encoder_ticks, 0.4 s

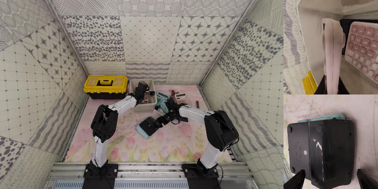R joints 24 106 65 -38 -36 -10, 285 -67 45, -11 60 -79, 57 -62 -54, 91. L joints -31 120 93 -11 -26 72, 531 73 143, 82 1 -57, -57 -1 -82, 15. Camera -44 60 799, 63 0 -77, 0 -100 0
2323,3259,2788,1619,1641,1937,91,1693,3414,3108,1921,1749,2864,15

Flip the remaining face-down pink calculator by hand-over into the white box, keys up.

2330,3268,2775,1638,1651,1948,92,1697,3441,3091,1955,1749,2869,0
